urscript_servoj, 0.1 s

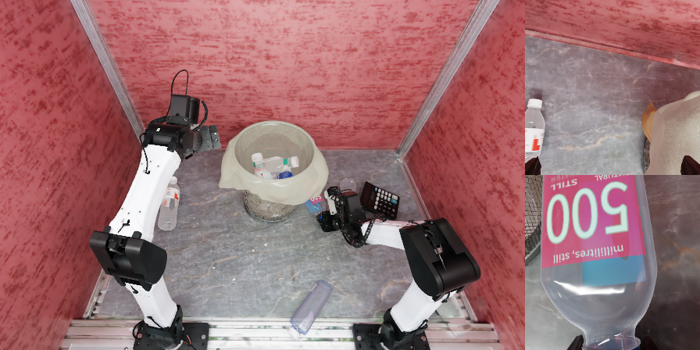R joints 17 99 42 8 -8 9, 378 -169 31, 58 31 -75, 26 -95 -19, 31. L joints -10 102 115 -58 -8 -18, 466 247 324, 70 2 -71, 15 -98 12, 89. Camera -112 55 880, 63 0 -78, 1 -100 0
servoj([0.3046, 1.7315, 0.7318, 0.1438, -0.1458, 0.1526]) # right
rq_move(166) # right
servoj([-0.1720, 1.7822, 2.0082, -1.0179, -0.1453, -0.3199]) # left
rq_move(3) # left

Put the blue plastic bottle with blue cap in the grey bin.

servoj([0.3067, 1.7339, 0.7328, 0.1326, -0.1454, 0.1664]) # right
rq_move(255) # right
servoj([-0.0930, 1.7533, 1.9129, -1.0483, -0.0564, -0.2437]) # left
rq_move(1) # left
